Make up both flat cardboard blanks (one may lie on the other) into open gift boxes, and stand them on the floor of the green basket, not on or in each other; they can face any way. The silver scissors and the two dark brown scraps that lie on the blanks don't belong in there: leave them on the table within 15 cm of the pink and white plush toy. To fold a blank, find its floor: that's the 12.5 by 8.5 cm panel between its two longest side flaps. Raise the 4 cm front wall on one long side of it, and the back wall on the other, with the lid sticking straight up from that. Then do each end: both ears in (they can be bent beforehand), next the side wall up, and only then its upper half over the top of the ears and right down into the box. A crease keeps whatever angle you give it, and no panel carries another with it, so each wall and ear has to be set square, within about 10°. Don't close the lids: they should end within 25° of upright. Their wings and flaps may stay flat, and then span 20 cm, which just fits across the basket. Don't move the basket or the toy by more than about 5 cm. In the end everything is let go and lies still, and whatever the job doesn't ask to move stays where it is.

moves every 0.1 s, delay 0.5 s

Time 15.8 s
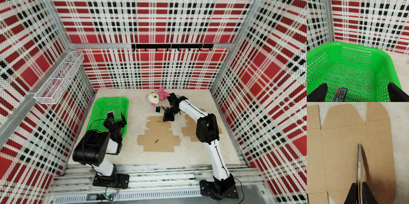C549 R525706383459591498516509598007 L436680375471508595595491530088

R504475545519553507495
R504478544520552509495
R503479543523550511495
R503478544525549513495
R503483542524543514495
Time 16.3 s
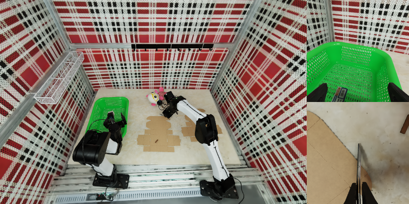C549 R529705394480595523569497572007 L436680375471508595595491530088

R504487540523537514495
R502492539518525513495
R499493538514516511495
R495495538512508510495
R492493539511503509495
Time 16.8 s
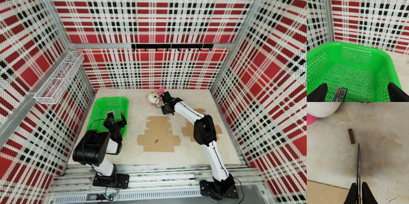C549 R531703405499588548597489522007 L436680375471508595595491530088

R495492536510502508495
R497493534510502508495
R498496525507502507495
R498501518505502505495
R497500514504501504495
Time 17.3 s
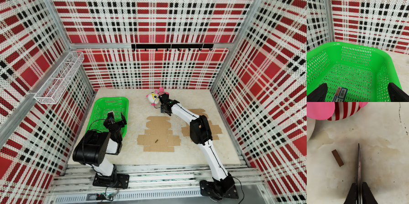C549 R532709413507582556600492499007 L436680375471508595595491530088

R497499510503501504495
R498499508502501504495
R498499508502501504495
R498499508502501504495
R498499507502500504495
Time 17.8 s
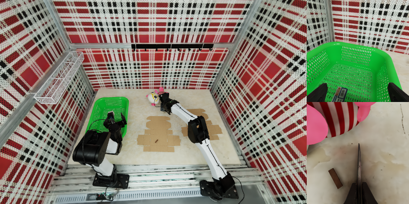C549 R532712420506579561600495496007 L436680375471508595595491530088

R498498506502500504495
R498499504501500503495
R498499504
R498498502
R499498501
hold
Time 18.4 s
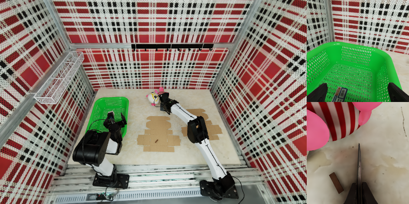C549 R532712421506579562600496496007 L436680375471508595595491530088

hold
hold
hold
hold
R500499500500500500523
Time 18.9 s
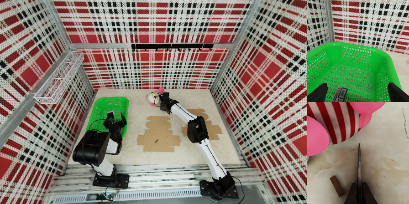C549 R531712422505578562600498495007 L436680375471508595595491530088

R500499500500500500523
R500498500500500500517
R500498500
R500498500
R500498500
R499473498503501501500
R497448496505501502500
R498450486502499500509
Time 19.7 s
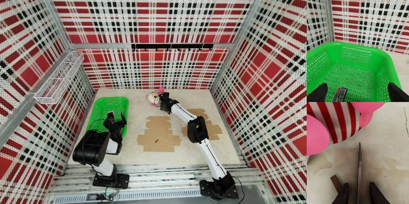C549 R531712422504579562600498496028 L436680375471508595595491530088

R498453478500497498509
R493455468496486493506
R487461461491475488500
R483471455487463484500
R483480450483457482500
R484484447483453482500
R484484446483451483500
R482482446485449486500
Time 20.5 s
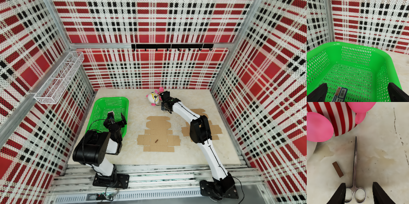C549 R532705415505582558600494500037 L436680375471508595595491530088

R481479446486448489500
R481478446487447492500
R482479446487446494500
R482481446487446497500
R482482445488445499500
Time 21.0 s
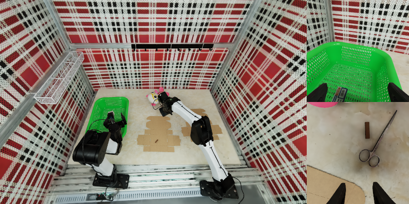C549 R528704399499592538585481549037 L436680375471508595595491530088

R482482444488445502500
R482481444489444505500
R481480444490444508500
R481480443491445510500
R481480444492445513500
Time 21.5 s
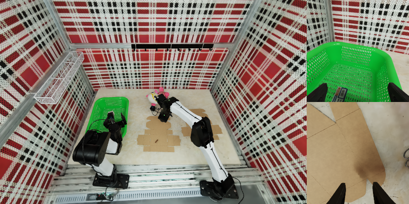C549 R522703382492598517539487591037 L436680375471508595595491530088

R480480444493446516500
R481484451494451517500
R482487457496457516500
R484490463499467515500
R486492466500474514500
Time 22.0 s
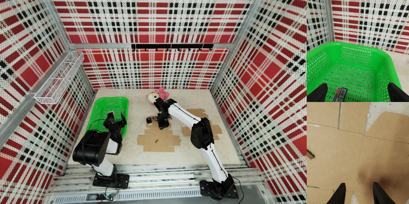C549 R516704365484599495478502598037 L436680375471508595595491530088

R488498472501483511500
R487502480501489509500
R490506486500494506500
R492508490498496503500
R496507491497497502500
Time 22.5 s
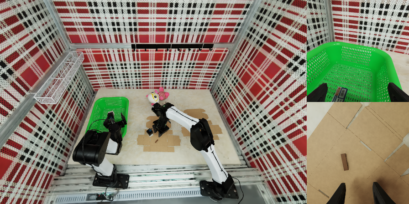C549 R511706351478595477434503575037 L436680375471508595595491530088

R499509490496497501500
R500509489496497500500
R501508488495497500500
R501508488495497500500
R501507488495497500500
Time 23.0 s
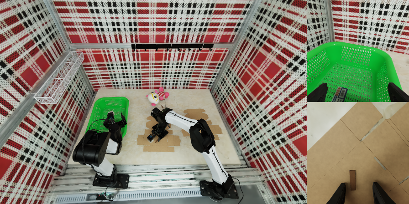C549 R510711346476594475427500568037 L436680375471508595595491530088

R501507488495498500500
R501508488495498500500
R502507488495498499500
R503507490496498499500
R503507491497499498500
R504507492497499497500
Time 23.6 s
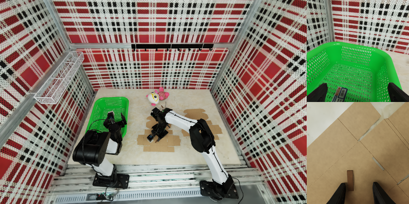C549 R509712347476594476426499568037 L436680375471508595595491530088

R504507493498499497500
R504507494498499497500
R504507494498499497500
R504507494498499497500
R504507494498499497500
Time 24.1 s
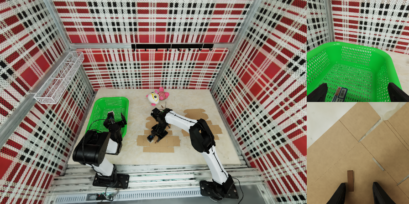C549 R508712345474593473426498567037 L436680375471508595595491530088

R504507494498499497500
R505507494498499497500
R505507494498499497500
R505507494498499497500
R502502493498499497500
R500496493498500496500
R500499488498500496500
R500503483499500496500
R501504486499500497469
R502504489500500497469
R500504496501500498485
R500504499
R500504499
R500504499
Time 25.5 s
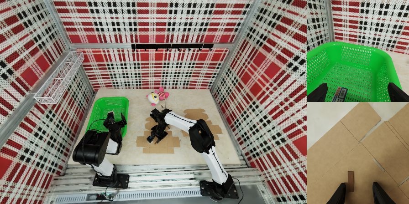C549 R508712343474592471425500566030 L436680375471508595595491530088

R501483499502501497500
R502463499503503497500
R502455507505509497500
R502448518508515497500
R502448538512526499500
R503449551514534500500
R505456561515541501500
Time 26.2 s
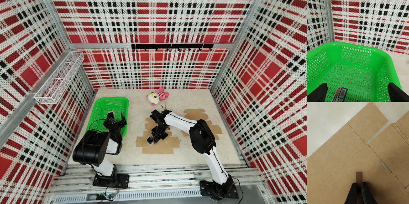C549 R509712341475592470425502566006 L436680375471508595595491530088

R507462569515546502500
R507468572515548504500
R506471573515549506500
R505472573514548509500
R505472574514548511500
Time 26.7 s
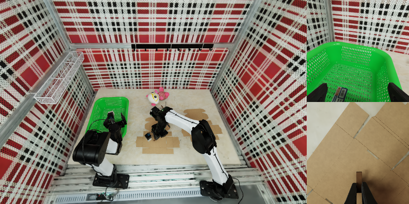C549 R509706346476594477440504580006 L436680375471508595595491530088

R505472574513548513500
R505472574513548515500
R505472575513547517500
R505473576513547519500
R506472576512546522500
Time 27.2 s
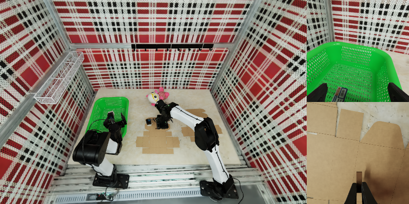C549 R513705367471596501489496599006 L436680375471508595595491530088

R506469576513545524500
R505472570511539523500
R505475564510535521500
R501479556509524516500
R499482550509516512500
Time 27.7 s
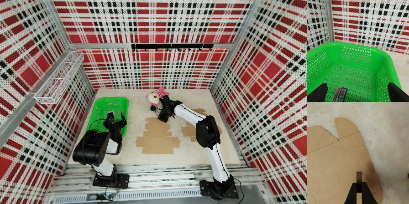C549 R517705387467591524543492590006 L436680375471508595595491530088

R495484545510510508500
R493486542510507506500
R492487536510505505500
R493488531509505504500
R495489524508504503500
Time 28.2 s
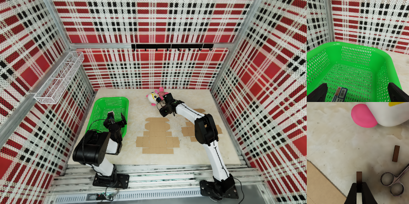C549 R519708404464585539575501567006 L436680375471508595595491530088

R496494521507503503500
R499494518506503502500
R500494516506503502500
R501494515506504502500
R502494514505504502500
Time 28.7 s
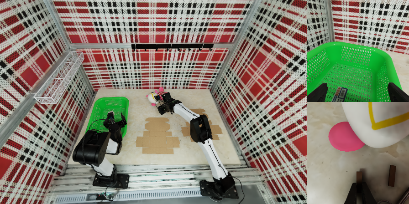C549 R516712413462582543577502564006 L436680375471508595595491530088

R502494513505503501500
R502494513505504501500
R502494512504503501500
R502494510504503501500
R502494507503502500500
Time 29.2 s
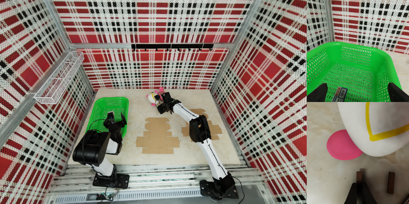C549 R515712414461581544577502564006 L436680375471508595595491530088

R502494504
R502495502
R501495501
R501495501
R500495500
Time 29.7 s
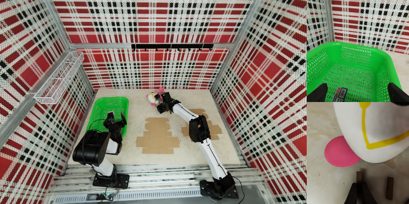C549 R514712416461579547578501563006 L436680375471508595595491530088

R500495500
R500495500
R500495500
R500496500
R500496500
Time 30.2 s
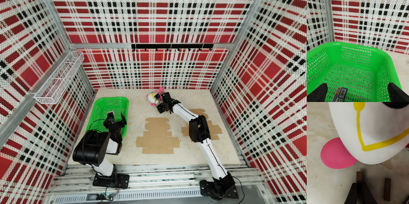C549 R515712417462579548578500562006 L436680375471508595595491530088

R500496500
R500496500
R500496500
R500496500500500501523 L500494499496499500500
R500496500500500501523 L499487498493499500500
R501467500502500503513 L503484492488498500500
R501439500505500504500 L506487487484497500500
R510434491503502506500 L517507473475497500500
R517432484502504508500 L523524461468497501500
R531444467495509510540 L529532453463497502500
R540463456488514512540 L528533449462497503500
R548477447482517513540 L529532447462498503500
